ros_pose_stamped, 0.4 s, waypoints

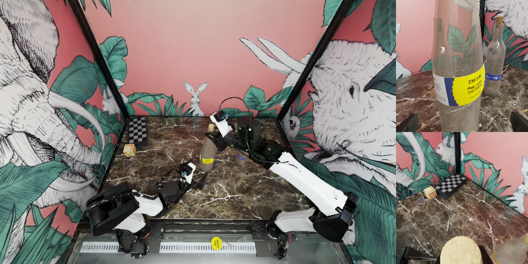R 298 3 366, 60 72 -36, 77 -64 0, 27. L 235 46 175, 78 -63 4, -63 -78 0, 94. Camera -130 60 881, 64 -1 -77, 0 -100 2
right_pose: {position: {x: 0.2984, y: 0.0033, z: 0.3664}, orientation: {x: -0.747, y: -0.348, z: -0.513, w: 0.240}}
right_gripper: {position: 0.0269}
left_pose: {position: {x: 0.2346, y: 0.0459, z: 0.1751}, orientation: {x: 0.652, y: -0.230, z: 0.681, w: 0.240}}
left_gripper: {position: 0.0938}

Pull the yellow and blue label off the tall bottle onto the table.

right_pose: {position: {x: 0.3010, y: 0.0077, z: 0.3624}, orientation: {x: -0.747, y: -0.352, z: -0.510, w: 0.242}}
right_gripper: {position: 0.0000}
left_pose: {position: {x: 0.2372, y: 0.0446, z: 0.1838}, orientation: {x: 0.642, y: -0.224, z: 0.693, w: 0.240}}
